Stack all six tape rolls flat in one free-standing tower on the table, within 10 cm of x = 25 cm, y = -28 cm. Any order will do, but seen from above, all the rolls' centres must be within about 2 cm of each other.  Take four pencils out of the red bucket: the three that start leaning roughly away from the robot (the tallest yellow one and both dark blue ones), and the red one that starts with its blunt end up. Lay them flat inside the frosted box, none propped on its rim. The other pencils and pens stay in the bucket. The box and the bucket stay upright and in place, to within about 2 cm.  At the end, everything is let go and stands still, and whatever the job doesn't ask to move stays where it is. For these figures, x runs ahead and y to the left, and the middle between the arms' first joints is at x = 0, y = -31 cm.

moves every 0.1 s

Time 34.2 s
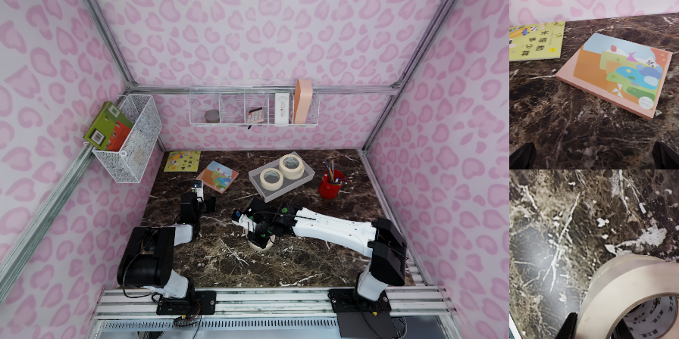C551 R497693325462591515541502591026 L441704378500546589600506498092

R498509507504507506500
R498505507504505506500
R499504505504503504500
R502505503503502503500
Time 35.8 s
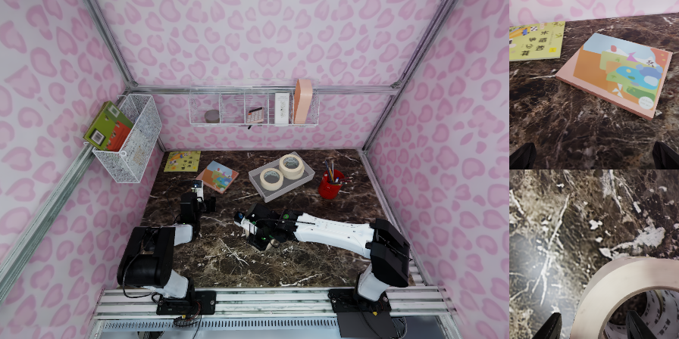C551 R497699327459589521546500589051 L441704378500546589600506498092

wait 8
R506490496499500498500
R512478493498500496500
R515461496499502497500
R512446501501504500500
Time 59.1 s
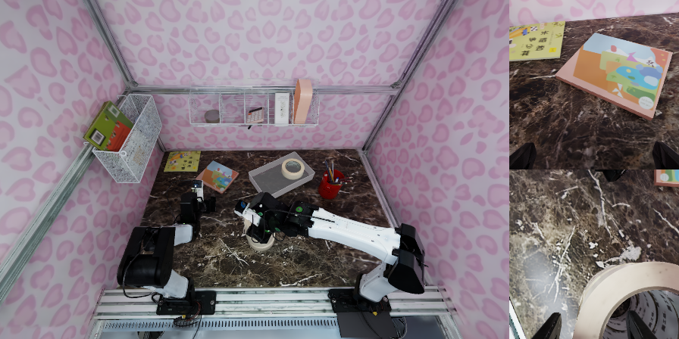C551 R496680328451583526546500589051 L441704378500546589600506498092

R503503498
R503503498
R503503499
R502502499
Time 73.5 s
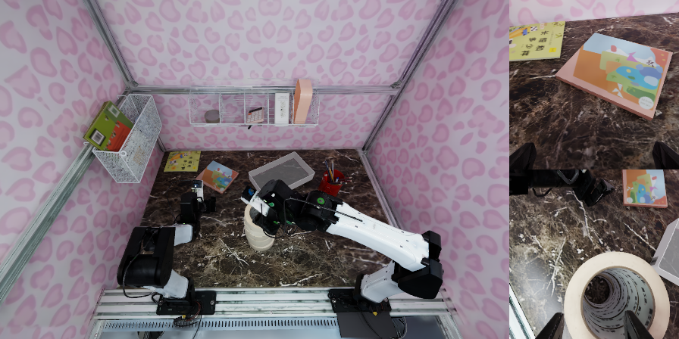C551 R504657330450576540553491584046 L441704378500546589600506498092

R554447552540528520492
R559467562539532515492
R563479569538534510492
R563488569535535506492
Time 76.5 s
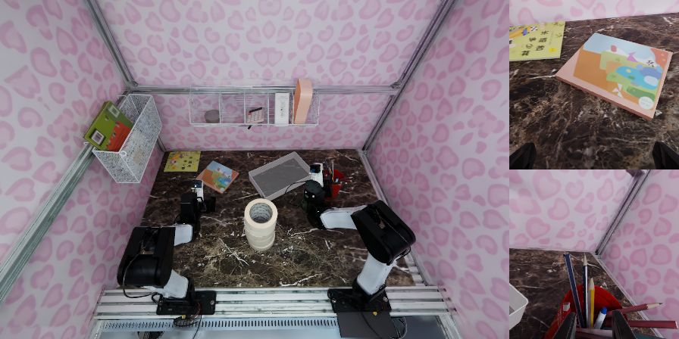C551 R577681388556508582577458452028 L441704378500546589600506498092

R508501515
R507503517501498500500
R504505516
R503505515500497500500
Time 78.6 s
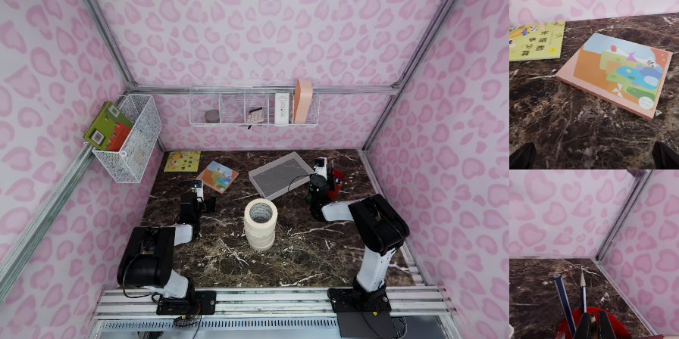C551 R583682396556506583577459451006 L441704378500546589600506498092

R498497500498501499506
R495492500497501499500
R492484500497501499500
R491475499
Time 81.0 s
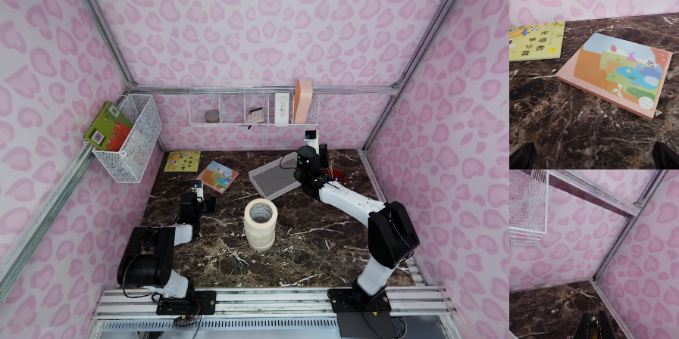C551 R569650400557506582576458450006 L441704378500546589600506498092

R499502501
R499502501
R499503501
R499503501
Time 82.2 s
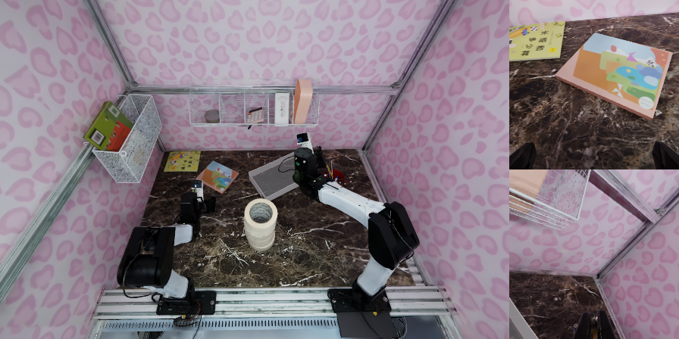C551 R563655401547514587574441469006 L441704378500546589600506498092

R453512500472469474500
R448515500472467474500
R445520500472465474500
R444530500471465474500
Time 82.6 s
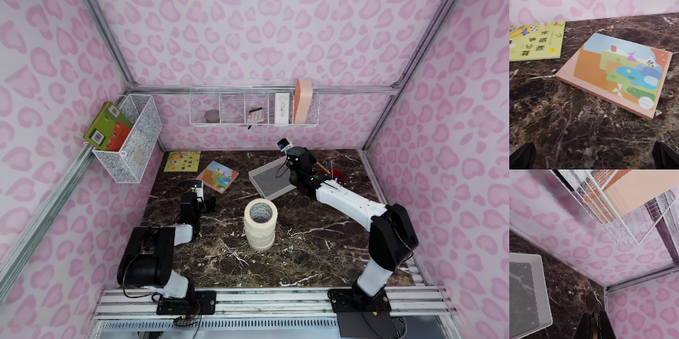C551 R549657401527526593564423503006 L441704378500546589600506498092

R443542501470464473500
R444556502468464471500
R447564499467463471500
R452567497467462472500
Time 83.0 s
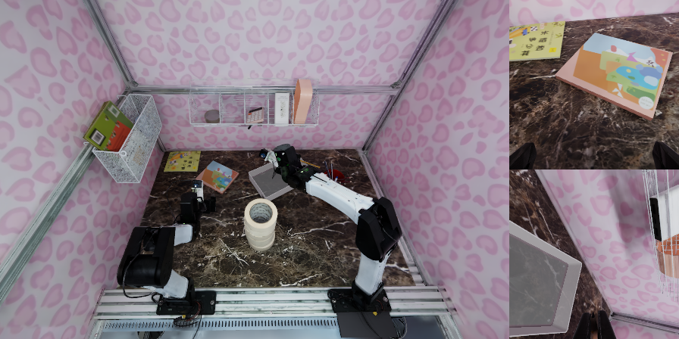C551 R531669403503549587533418546006 L441704378500546589600506498092

R457566494468462473500
R463568492468461475500
R468570489468461475500
R475572488469460476500
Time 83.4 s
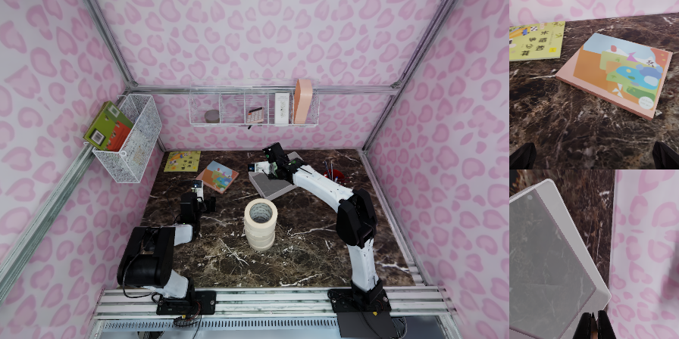C551 R518686404489571569495430571006 L441704378500546589600506498092

R481573487469460477500
R489567488473464480500
R495560491478467483500
R501549491484476488500
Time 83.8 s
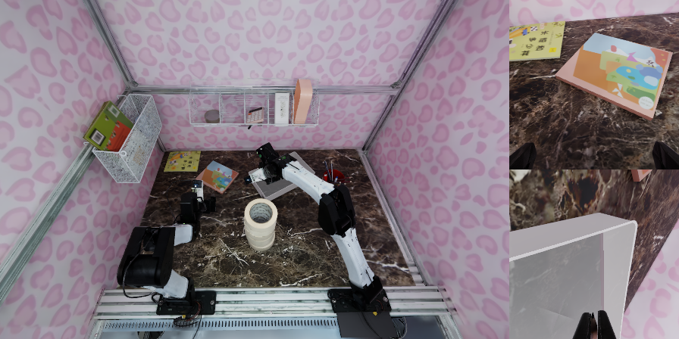C551 R512702404484586549460449576006 L441704378500546589600506498092

R502539494489483493500
R503532493493490496500
R503529495494494498500
R505530495494496498500
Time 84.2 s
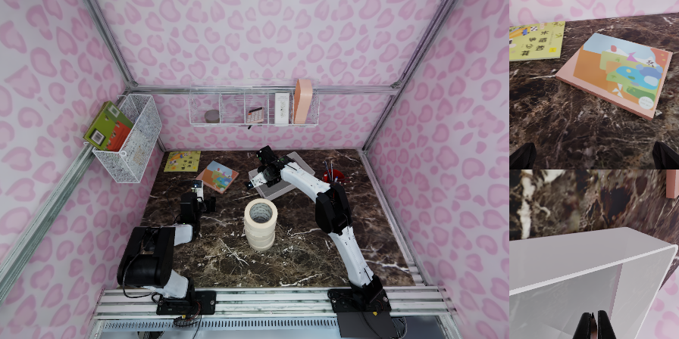C551 R511708403483588544452453574006 L441704378500546589600506498092

R506530494494497498500
R506527494494498498500
R507524494494498498500
R506519496495498498515
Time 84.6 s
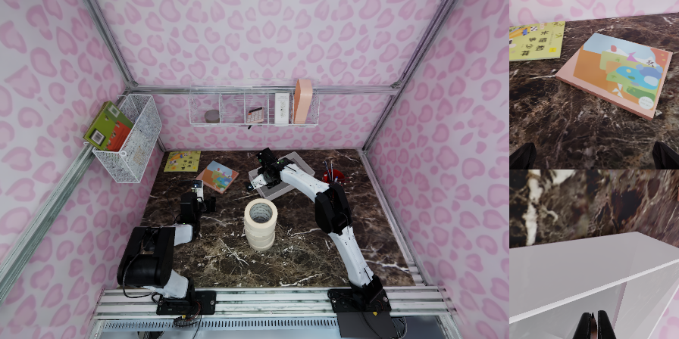C551 R511711403483588544451454574006 L441704378500546589600506498092

R506518496495498498515
R506518495494498498510
R507518494494498498500
R507517494494499498500
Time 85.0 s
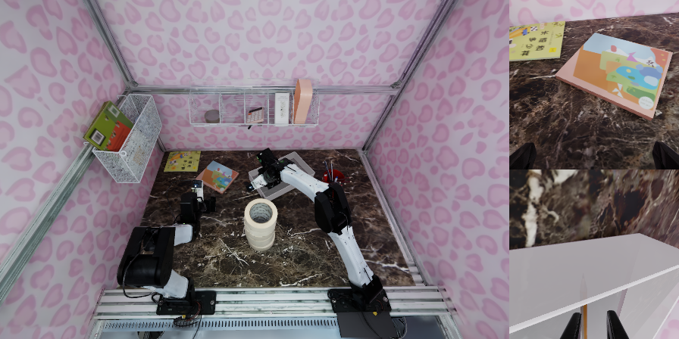C551 R512713403482589543450455574020 L441704378500546589600506498092

R506513495495499498500
R503508496497499499500
R501503497
hold
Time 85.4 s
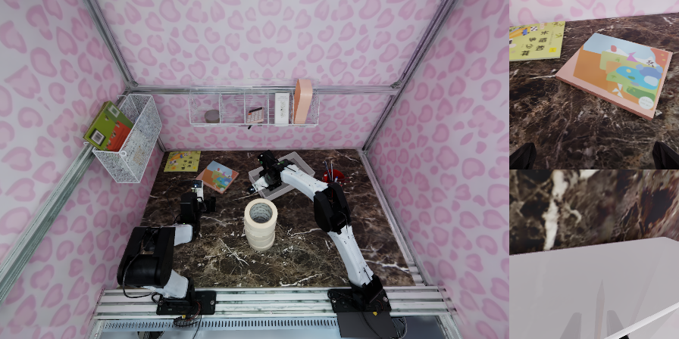C551 R513717401483591539449458575020 L441704378500546589600506498092

R499497500
R499496501
R499496501
R499496501
R499496501
R499496501
R499496501
R499496501
R499496501
R500496501
R502485497499501499500
R504474493498501499500
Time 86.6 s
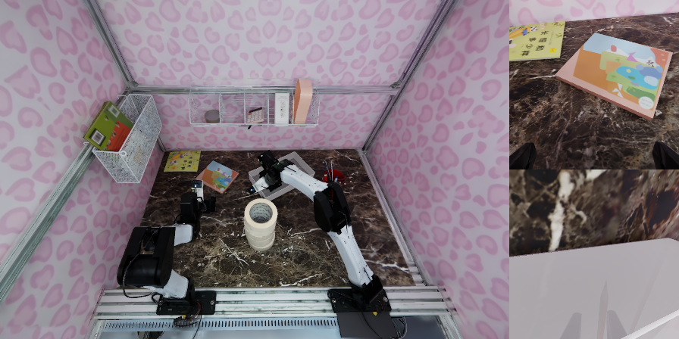C551 R513716401484591538448460576020 L441704378500546589600506498092

R503457495500502501500
R502446498502504503500
R507434500505513512508
R513426501507523520508
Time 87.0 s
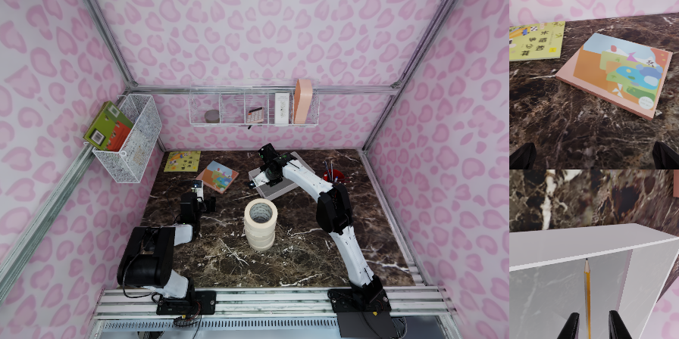C551 R514704400482590540454457577025 L441704378500546589600506498092

R526429497506531526500
R535434500506536530500
R544446502505538532500
R548455503504539533500
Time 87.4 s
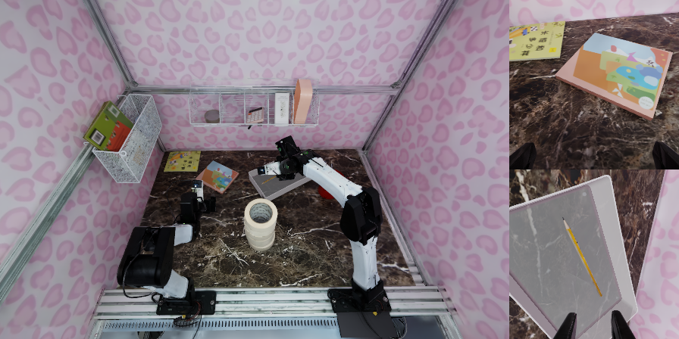C551 R527686398477583550493447585027 L441704378500546589600506498092

R552463503505539533500
R555465504506540533500
R558469505508540533500
R561471507509539533500
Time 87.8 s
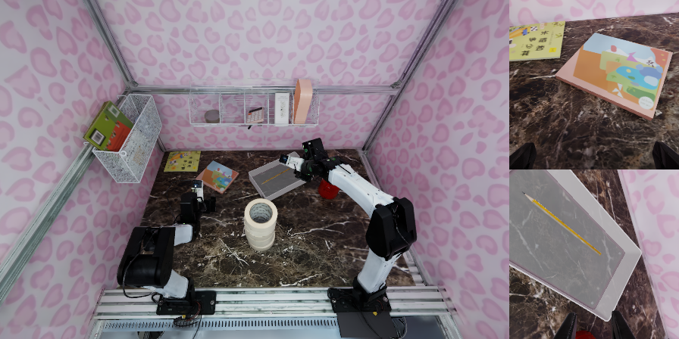C551 R548681396479576561541450576027 L441704378500546589600506498092

R564477509511538533500
R566481510512538533500
R559487511513534531500
R551488512513529529500
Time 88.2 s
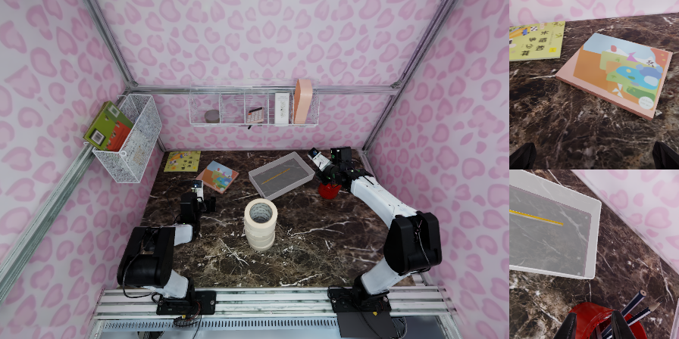C551 R569681395486569571575460553027 L441704378500546589600506498092

R536489512511522524500
R526490510509516519500
R512486509508509513500
R503485507507505508500
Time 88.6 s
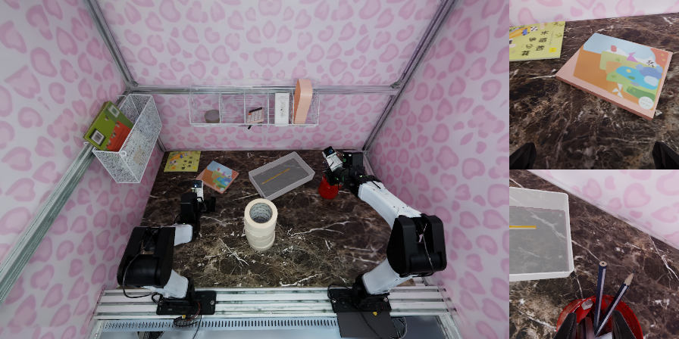C551 R580683397489564576590473535027 L441704378500546589600506498092

R499484506507502505500
R499485505506502504500
R499486504506501503500
R499487503505501503500
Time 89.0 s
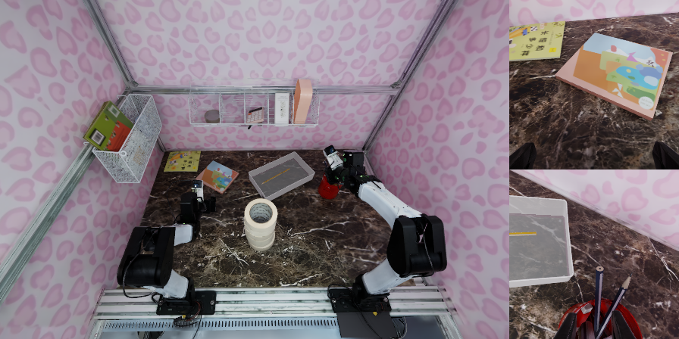C551 R580681397489562578591475533027 L441704378500546589600506498092

R500489503505501502500
R500493502503501501500
R500498501
hold
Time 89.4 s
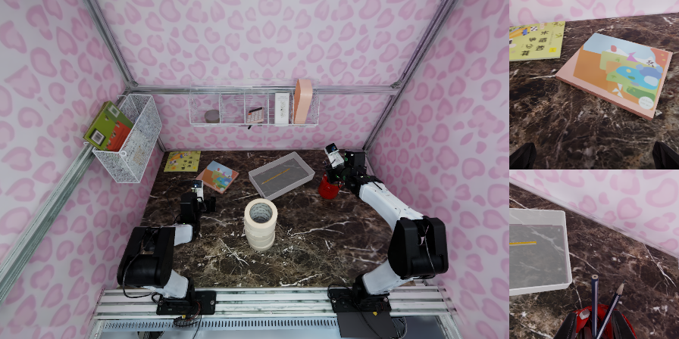C551 R580678398488559580591475532027 L441704378500546589600506498092

R501502500
R501502500
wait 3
R500504507500500499495
R499508513500500499495
R499511519
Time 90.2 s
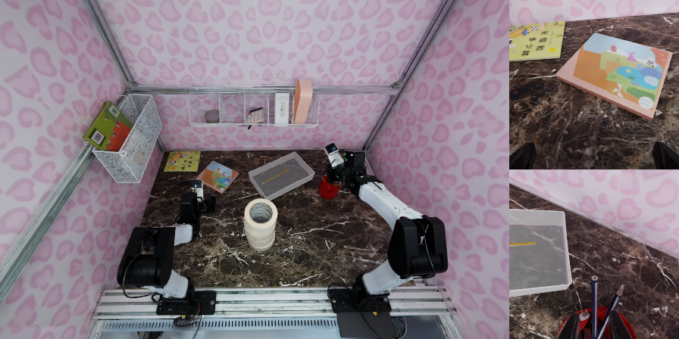C551 R580679399488559580592475532023 L441704378500546589600506498092

R498514523
R498511523
R498506522
R498504521
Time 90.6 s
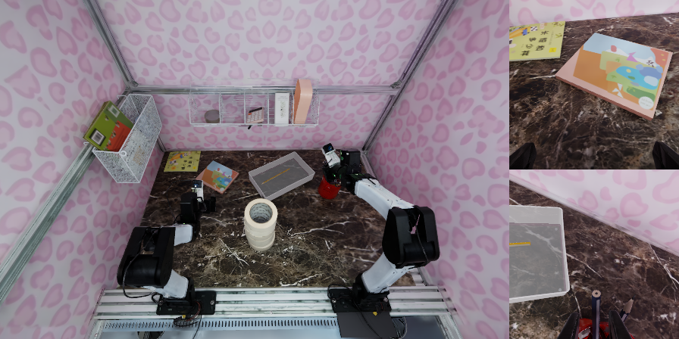C551 R580684404488560579591475532023 L441704378500546589600506498092

R498505520502500499500
R499504515
R500503511
R500500508501500499495
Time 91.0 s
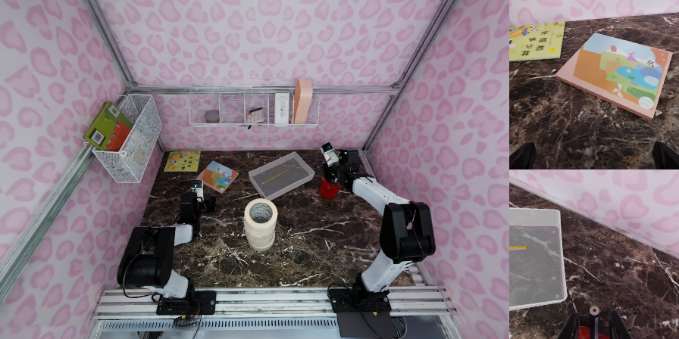C551 R579685406488559580591475532022 L441704378500546589600506498092

R500499508501500499495
R500500507501500499492
R500500507501500499492
R500501506500500499493
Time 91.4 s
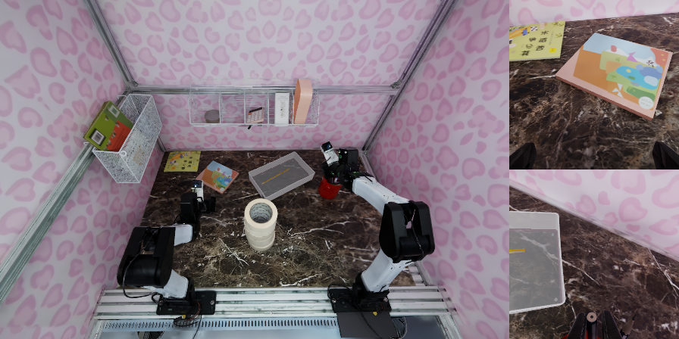C551 R579685407488559580592475532012 L441704378500546589600506498092

R500501504500500499494
R500501502500500499495
R500501499500499499495
R500501499500499499495
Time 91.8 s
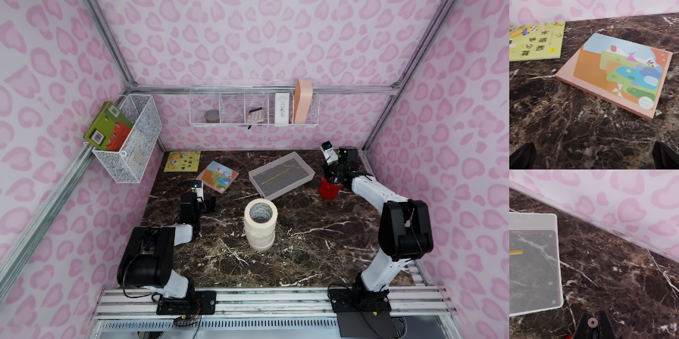C551 R580685408489559580592475531006 L441704378500546589600506498092

R500501499500499499495
R500501499500500500495
R497495501500500501506
R495489503
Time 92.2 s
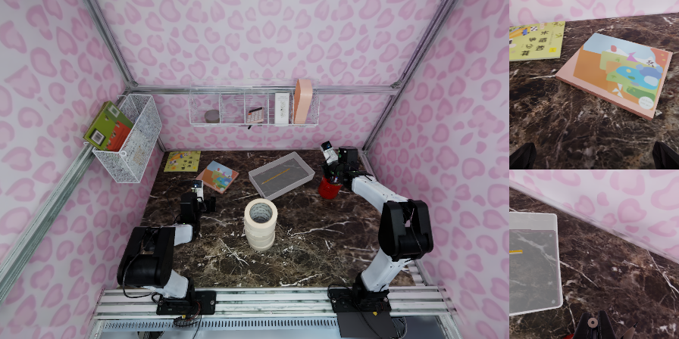C551 R580685408489558580591474532006 L441704378500546589600506498092

R492480506501500502500
R490474507501500503500
R489472506501500504500
R489472505500500505500
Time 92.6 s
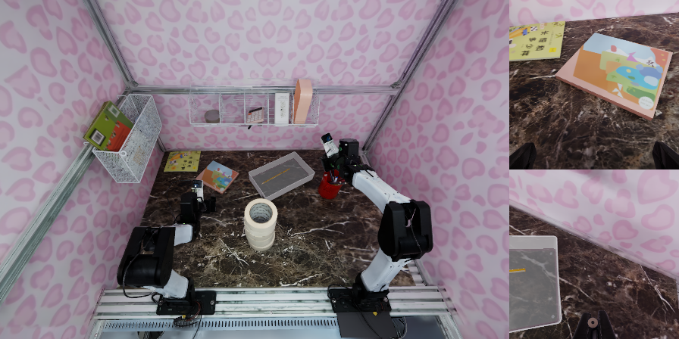C551 R577675412487554583591473531006 L441704378500546589600506498092

R488470505500500505500
R487467505500500505500
R484463503501500505500
R483461502501499504500
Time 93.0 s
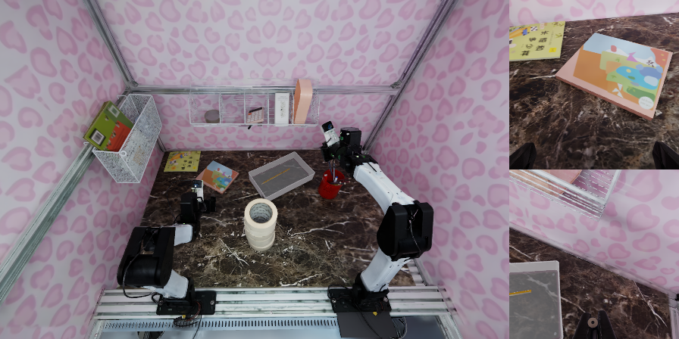C551 R574660415485548586592474530006 L441704378500546589600506498092

R481462498502498503500
R480462496503498502500
R486480495
R492492495
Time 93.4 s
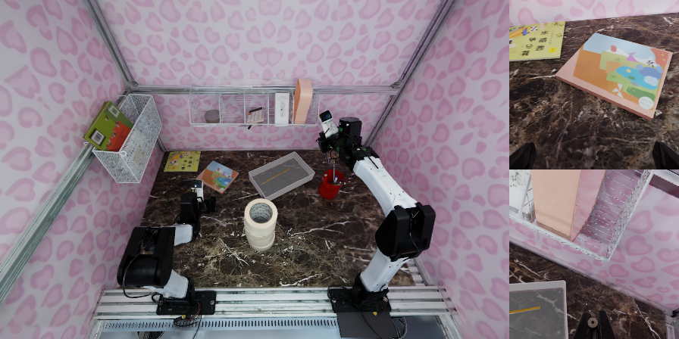C551 R568649416482543588591473532006 L441704378500546589600506498092

R499500495
R501502496
R500500497
R500500497
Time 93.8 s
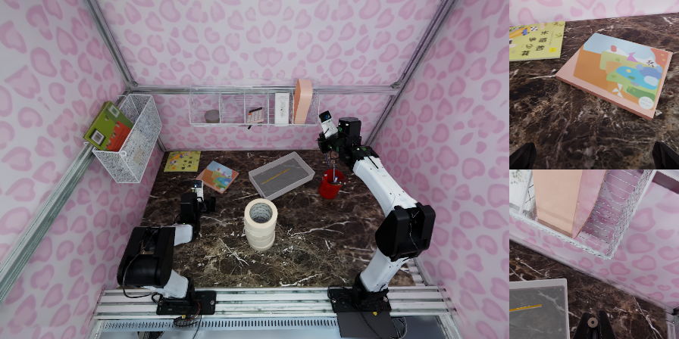C551 R568650415482545588591474532006 L441704378500546589600506498092

R500499497
R500497498
R499496499
R499495499
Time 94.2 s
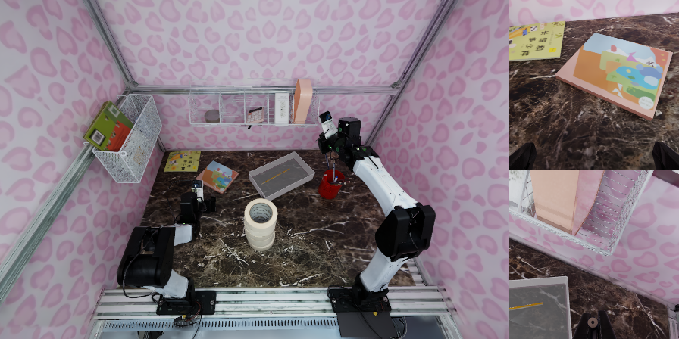C551 R568650415483546587592475531006 L441704378500546589600506498092

R499496499
R499498499
R499498499
R500498499
R500498499
R500498499
R495504495497495494500
R489509491492491489500
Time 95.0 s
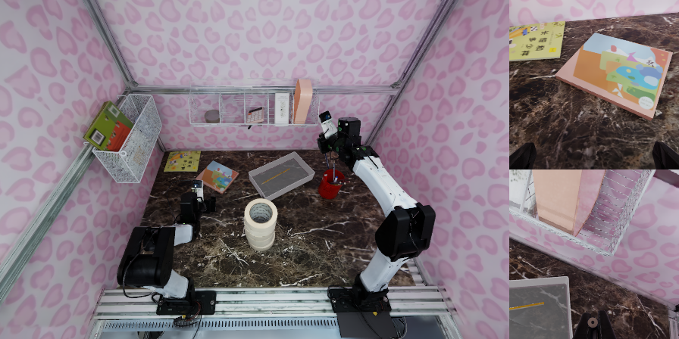C551 R567650414482547586591475533006 L441704378500546589600506498092

R475512486490484480500
R463516484488477473500
R450533484486472467500
R445550484484469463500
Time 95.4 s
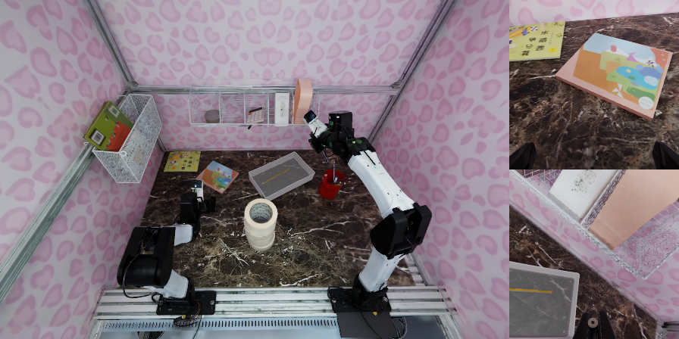C551 R554646410475555580574458552006 L441704378500546589600506498092

R445565482484467462500
R447570481485466462500
R451575482486465463500
R452577483488464464500
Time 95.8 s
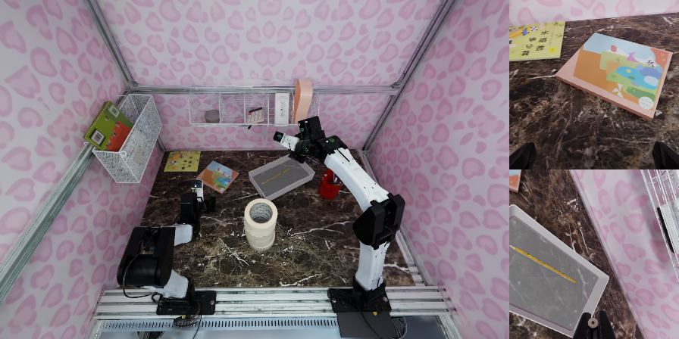C551 R536660405472570566541447574006 L441704378500546589600506498092

R456583484488462466500
R460588484488461467500
R466591486488460469500
R471592487489459471500
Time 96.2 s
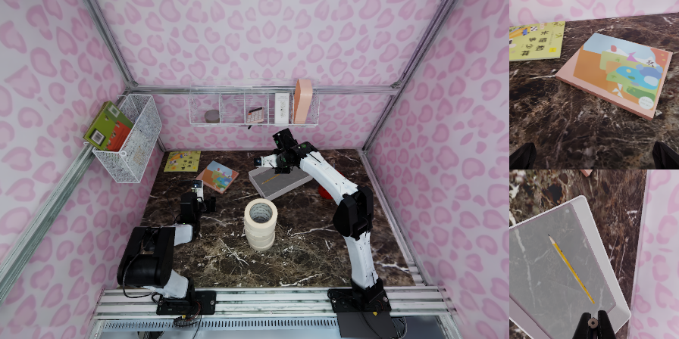C551 R519685401474585547489449586006 L441704378500546589600506498092

R480584489490462476500
R488576491492466480500
R495559493494475486500
R498547495496483491500
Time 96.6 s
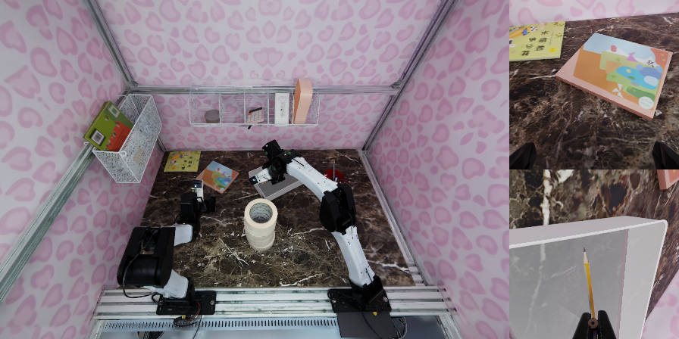C551 R515704401479591536457458580006 L441704378500546589600506498092

R498538495496489496500
R499539494495493497500
R501540491494495497500
R502540490493496497500
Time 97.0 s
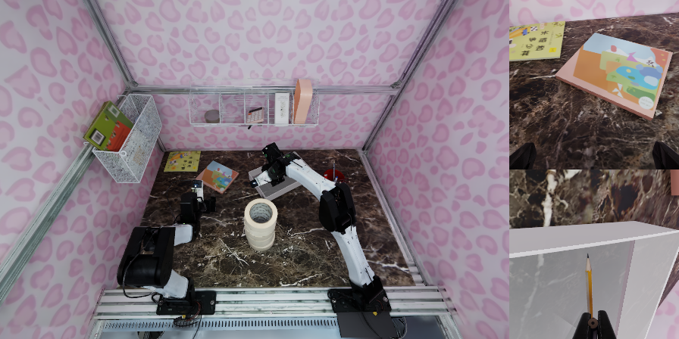C551 R515708401478591536453458577006 L441704378500546589600506498092

R502536489493496497500
R501530490493497497500
R501527491493497498515
R502526490493497497515
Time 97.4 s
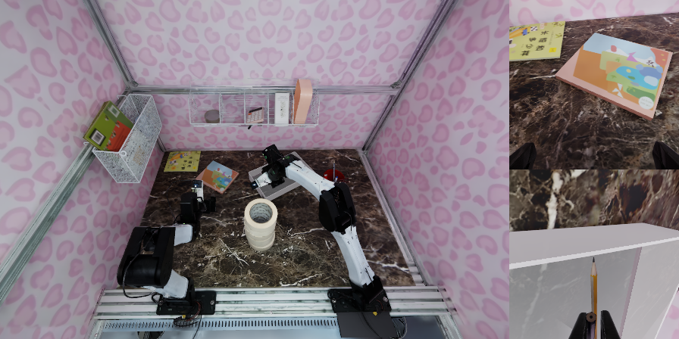C551 R515710401479591536453458577015 L441704378500546589600506498092

R502526490493497497510
R502526490493497497500
R502524491493497498500
R502517492495498498500
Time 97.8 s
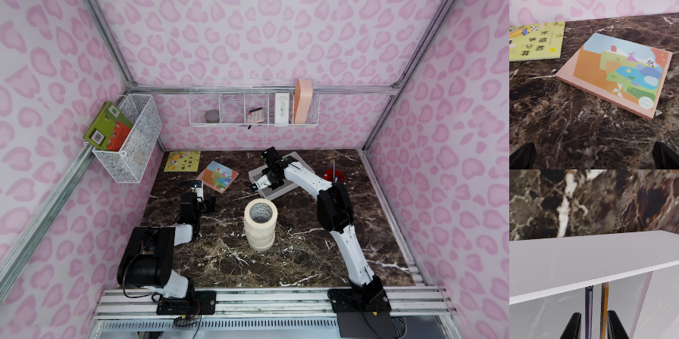C551 R515714400479592533451461578020 L441704378500546589600506498092

R502509494497499499500
R502502496
R501499499
R500496500
